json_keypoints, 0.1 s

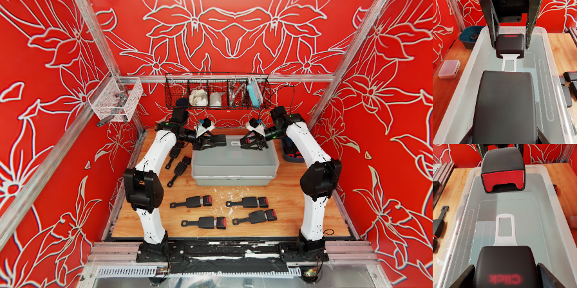R 404 -76 266, -2 87 -49, 100 1 -3, 53. L 400 81 281, 10 -89 -44, -99 -9 -4, 48. Camera -129 66 887, 65 0 -76, 0 -100 0
{"right": {"points": [406.6, -180.4, 325.4, 367.5, -76.4, 267.2, 440.2, -75.9, 264.8]}, "left": {"points": [387.3, 187.9, 333.5, 365.8, 77.4, 279.7, 433.5, 83.8, 282.6]}}

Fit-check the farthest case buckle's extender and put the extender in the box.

{"right": {"points": [407.5, -176.6, 329.2, 391.3, -73.0, 268.7, 423.1, -73.1, 268.4]}, "left": {"points": [392.7, 188.4, 322.4, 393.4, 79.5, 270.5, 417.3, 82.0, 271.3]}}
